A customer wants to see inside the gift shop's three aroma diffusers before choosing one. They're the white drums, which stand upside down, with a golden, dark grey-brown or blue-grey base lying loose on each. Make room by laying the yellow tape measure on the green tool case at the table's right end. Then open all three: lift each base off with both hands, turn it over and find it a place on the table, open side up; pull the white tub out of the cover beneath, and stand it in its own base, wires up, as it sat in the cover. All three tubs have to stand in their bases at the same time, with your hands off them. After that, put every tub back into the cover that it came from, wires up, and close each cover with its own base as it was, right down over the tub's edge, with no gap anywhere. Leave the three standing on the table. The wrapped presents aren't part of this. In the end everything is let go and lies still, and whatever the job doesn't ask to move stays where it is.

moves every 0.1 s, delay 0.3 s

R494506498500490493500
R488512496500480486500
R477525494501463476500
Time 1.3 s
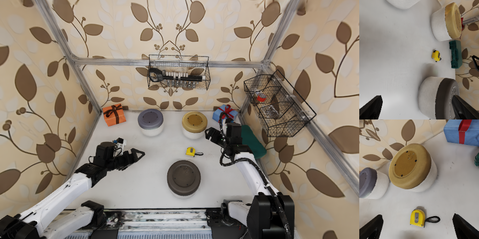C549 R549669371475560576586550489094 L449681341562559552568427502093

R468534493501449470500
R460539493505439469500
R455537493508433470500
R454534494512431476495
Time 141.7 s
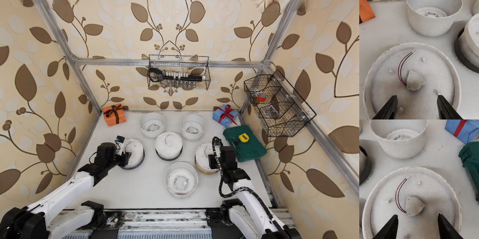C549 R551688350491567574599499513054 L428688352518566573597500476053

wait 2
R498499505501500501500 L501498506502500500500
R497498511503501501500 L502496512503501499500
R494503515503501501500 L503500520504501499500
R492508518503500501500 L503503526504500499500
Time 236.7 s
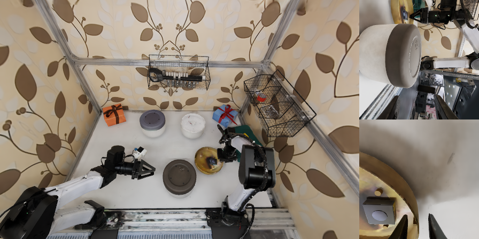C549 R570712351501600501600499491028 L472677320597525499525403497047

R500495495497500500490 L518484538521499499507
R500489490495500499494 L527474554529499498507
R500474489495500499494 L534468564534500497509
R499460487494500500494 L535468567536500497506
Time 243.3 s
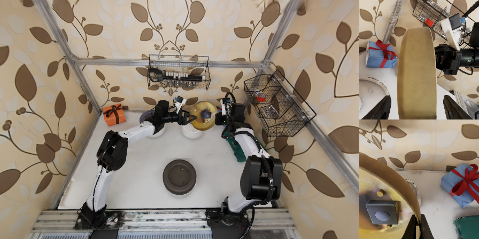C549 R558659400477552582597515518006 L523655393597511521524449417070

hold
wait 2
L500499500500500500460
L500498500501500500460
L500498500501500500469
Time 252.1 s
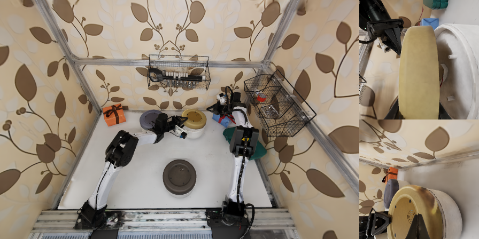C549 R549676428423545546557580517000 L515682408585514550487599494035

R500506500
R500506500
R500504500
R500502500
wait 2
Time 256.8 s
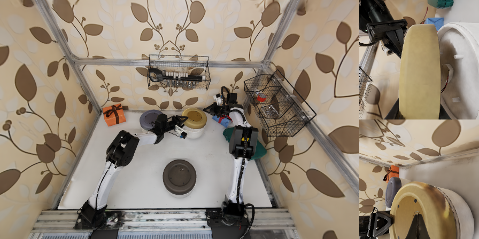C549 R543675426423545545557580518000 L515681409586509550490600498034

R513503503 L497505497496500501490
R512503504 L497505497496500501490
R513502504 L498502497
R511503503 L498497499
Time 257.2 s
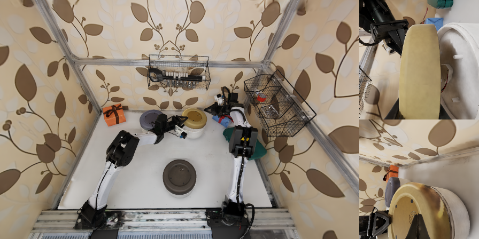C549 R545676427423546544557581516000 L515682408586510550490600497034

R509503502 L499496499
R504502501 L499496499
L499496499
L499497499
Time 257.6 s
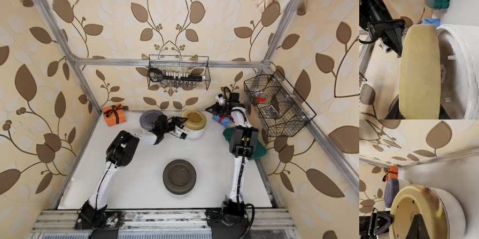C549 R548677427423545545557581516000 L515683408586511550490599495034

R498499500 L499497500
L500497500
hold
hold
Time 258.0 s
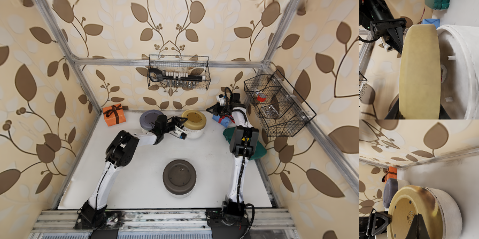C549 R549677428423546545557581516000 L515683408586512550490599494034

hold
hold
hold
R496499500502501500500 L502499501
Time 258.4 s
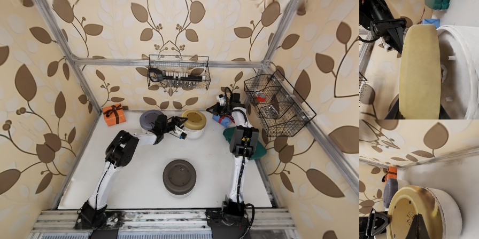C549 R549677428423546545557581516000 L514683408586512550489599494034

R491499501503501500500 L504500502501500499490
R483501496 L504501502
R476494492503501500500 L503502502
R473488489503500499500 L502504502
R474482489504500499500 L502505501
R480484492503500499500 L501507501
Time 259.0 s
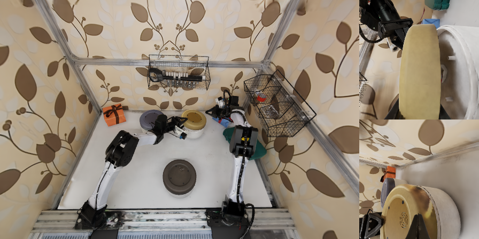C549 R547683427423546544556582513000 L514683408586512550489599494034

R487488495 L501508500
R496488499503501498500 L501508500
R499488499502502498500 L501508500
R499488499502502498500 L501509500
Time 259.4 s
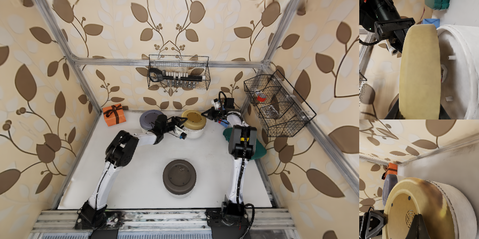C549 R540683423422545543555582515000 L514683408586512550489599494034

R499488499502502498500 L501508500
R499488499502501498500 L501508501
R499489500 L501508501
R498494500 L501509501
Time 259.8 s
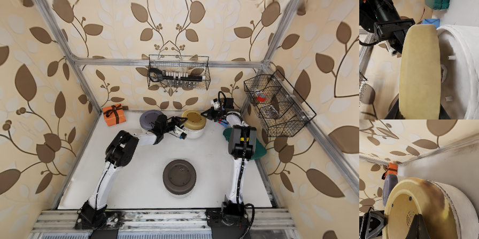C549 R540683423422545544556582514000 L514683408586512550490599494034

R498499500 L501510500
L500508500
L500503500
hold
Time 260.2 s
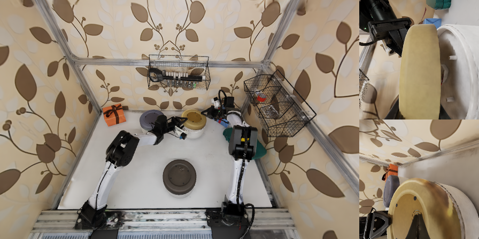C549 R540680423423545545557581515000 L514683408586510551491599496034

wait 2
R499502500501500500500 L499501499
R498504499502500500500 L498500499
R498511499501501500500 L497501498
R498516498 L496501498
R500526496495502499500 L497501498
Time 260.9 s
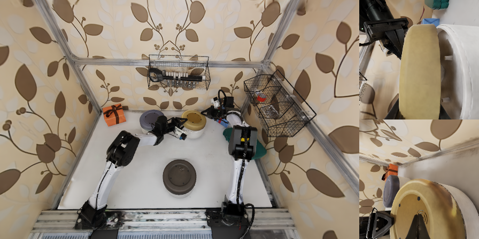C549 R540680423423545545557581516000 L514684408586510551491599495034

R502536494491503498500 L497500499
R502532495491503498500 L498500499499500501506
R502531494491502498500 L498500499
R502531494491502498500 L498500499
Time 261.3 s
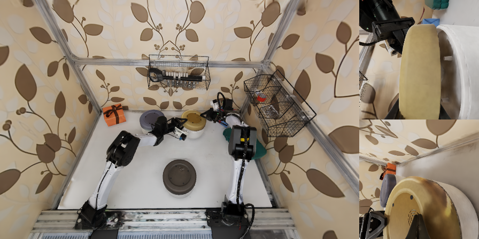C549 R539684422423546545557581515000 L514685407586510551491600496034

R502530494491502498500 L498500499
R502531494491502498500 L498500499
R502531494491502498500 L499499498498500502514
R502530494491502498500 L500497498498501502512
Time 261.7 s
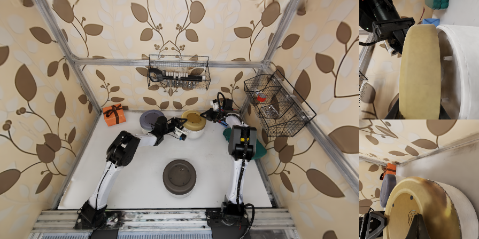C549 R539684422423545546557581515000 L514685407586510551491600496034

R502529494492502498500 L498497497497501504507
R503527495492503499500 L496495497498501505500
R503527495492503499500 L494495495498501506500
R503527494491503498500 L491494494498501506500
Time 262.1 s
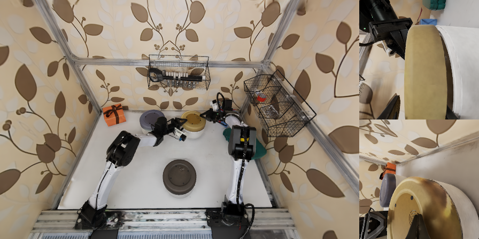C549 R538685422423546545557581515000 L514686407586512551490599494046

R503527494491503498500 L488492493499501505500
R502527494491503498500 L485489493500501503500
R502527494491503498500 L482488493
R502528494491503498500 L480487493
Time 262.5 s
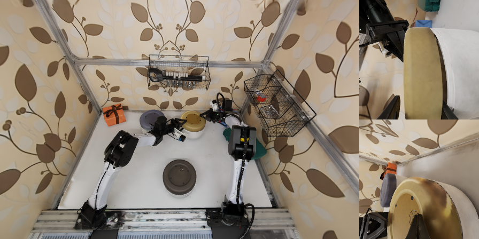C549 R538685422423545545556581516000 L513687405585518550485598491046

R502527494491503498500 L478487493503501499500
R502527494491503498500 L478485494504501499500
R502522495493502498500 L480483494505500498500
R502519496494502498500 L482489494504500499500
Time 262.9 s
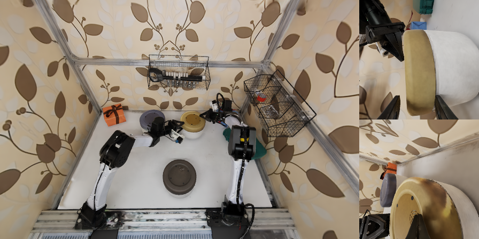C549 R538685422423544545556581516000 L508688401585522549482598487046

R502519495493502498500 L489493496
R502519495493502498500 L494495499
R502519495493502498500 L497495501
R502519495493502498500 L498495502
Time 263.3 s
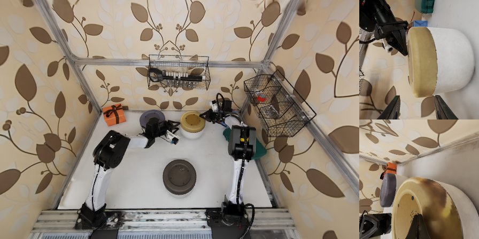C549 R538685422423544545556581516000 L502686399585520549483598489046

R502519495493502498500 L498495502
R502519496494502498500 L498495502
R502519495493502498500 L498495502
R502519495493502498500 L498496502
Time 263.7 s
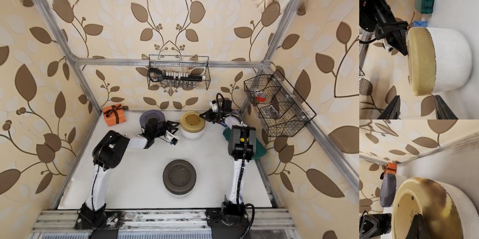C549 R538685422423544545556581516000 L501686398585520549483598489046

R502519496493502498500 L499497501
R502519496493502498500
R502519495493502498500
R502519495493502498500
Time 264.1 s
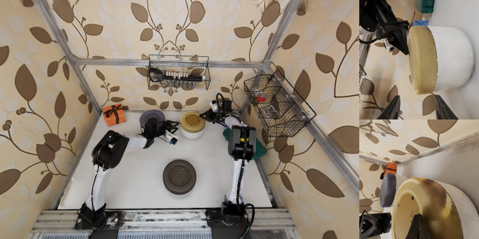C549 R538685422423544545556581516000 L500685399585519550483598491046

R501513495494501499500 L499496498498500501500
R500507495495500500500 L497493496497501502500
R499492494495500500500 L489478491497501502506
R499477493495500501500 L482466486496501502507
R501461492496499501514 L473461482497501502517
R503444492499499501509 L469461481497500501514
R508438492503498500526 L475476485497500501511
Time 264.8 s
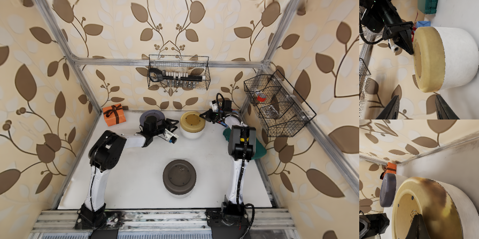C549 R538685421423545545557581515000 L499679397585519549483598491050

R512440491506498500518 L483491490496500502505
R516448489507498501532 L493509494495500503500
R519456489506499501521 L498519496493500503500
R519459490506499502526 L499520497494500503500
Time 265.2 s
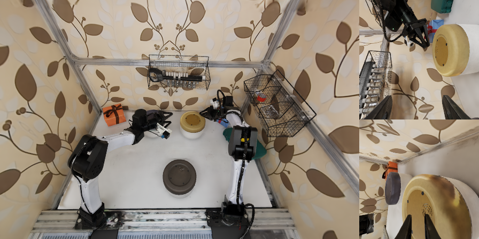C549 R538677420424549542557581510023 L490659393585515551485599496068

R517458492507499502516 L500517498495500502500
R511458494509498503514 L500515499495500502500
R508458497510498503506 L500515499495500502500
R504462498510497503500 L500513499496500502500
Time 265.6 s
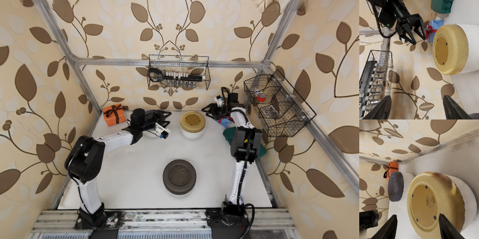C549 R543672417425551542559580508060 L489659392585516550485599495070

R502465499509497503500 L500511499497500501500
R502467499509498503500 L500509500
R502468499508498503500 L501506500
R502469500508498503500 L501504501
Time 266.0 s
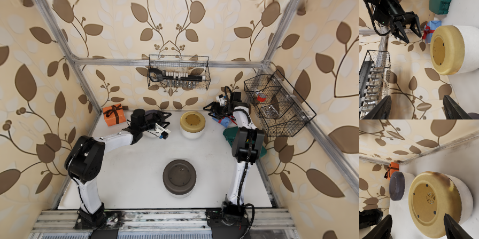C549 R545669416425550543559580509070 L489661392585518550484598493070

R502469500508498503500 L501504501
R502472500508498502500 L501504501
R501479499506499501500 L501504501
R500489499503499501500 L501503501
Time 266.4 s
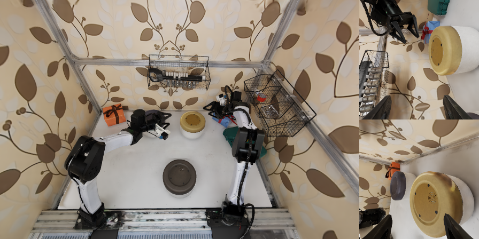C549 R546667416424549543558581510070 L488662391585519550483598492070

L501503501
R500505502
R500507502
R500507502
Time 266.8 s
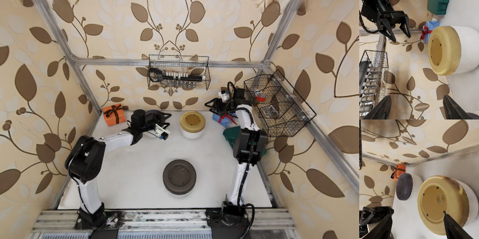C549 R546659416423545545557581516070 L489662392585519550483598492070

R500507502 L500498500
R501507502 L500498500
R501506502
R500506502
R501506502
R501506502
R501506502
R500504502
R500502501
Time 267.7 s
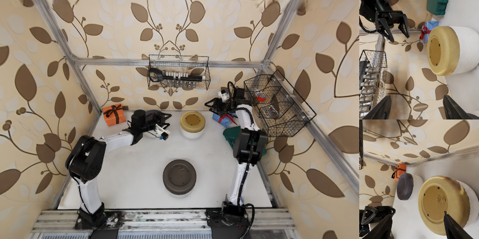C549 R546659416423545545556581516070 L489663392585519550483598491070

hold
hold
hold
hold
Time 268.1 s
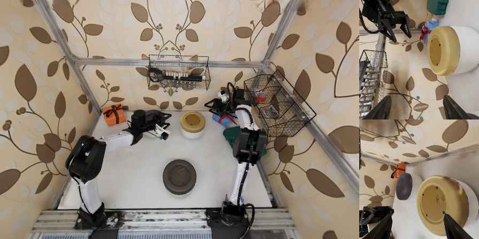C549 R546661416423545545556581516070 L489663392585519550483598491070

hold
hold
hold
hold
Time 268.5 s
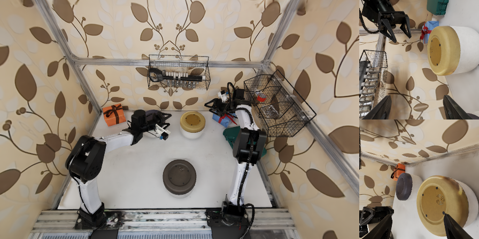C549 R546661416423545545556581516070 L489663392585519550483598491070

hold
hold
hold
hold
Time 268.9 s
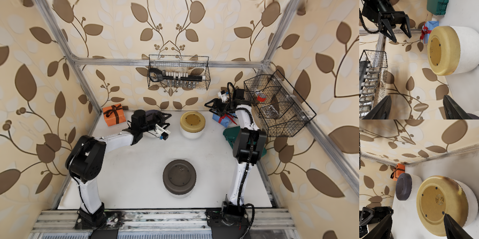C549 R546661416423545545557581516070 L489663392585519550483598491070

hold
hold
hold
hold
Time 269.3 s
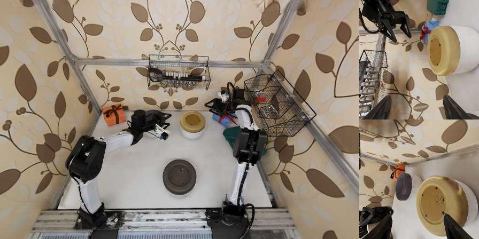C549 R546661416423545545557581516070 L489663392585519550483598491070

done
